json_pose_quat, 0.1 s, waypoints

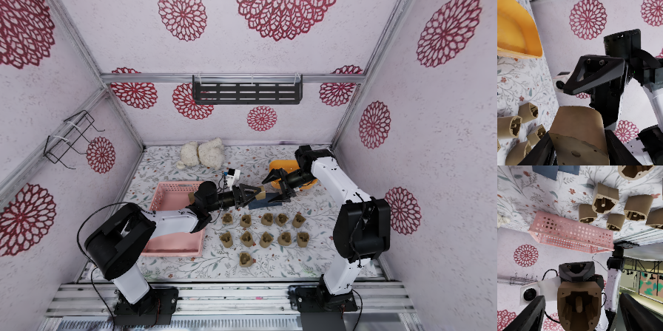R 322 -119 197, -9 82 -57, -95 -23 -19, 71. L 313 -74 201, 26 -97 -2, -23 -9 97, 45. Camera -52 -41 799, 64 -1 -77, -1 -100 0
{"right": {"position": [0.322, -0.119, 0.197], "rotation": [0.349, -0.722, 0.511, 0.309], "gripper": 0.071}, "left": {"position": [0.313, -0.074, 0.201], "rotation": [0.676, 0.716, 0.004, 0.177], "gripper": 0.045}}

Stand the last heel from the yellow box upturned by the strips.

{"right": {"position": [0.319, -0.103, 0.196], "rotation": [0.339, -0.720, 0.520, 0.310], "gripper": 0.072}, "left": {"rotation": [0.677, 0.713, 0.004, 0.181], "gripper": 0.030}}
